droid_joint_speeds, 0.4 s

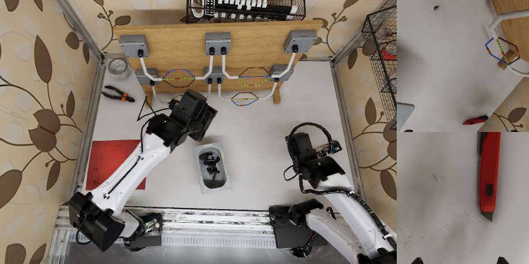R joints 13 59 34 -46 33 79, 216 -343 97, 37 -46 -81, -90 -38 -20, 55. L joints -39 95 85 -44 9 -91, 331 10 212, 36 -49 -79, 64 -49 59, 70. Camera 66 55 886, 32 -1 -95, -6 -100 -1

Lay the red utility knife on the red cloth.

[-0.48, 0.48, -0.08, 0.58, 0.10, -0.41, 0.41, 0.00, 0.00, 0.00, 0.00, 0.00, 0.00, 0.26]
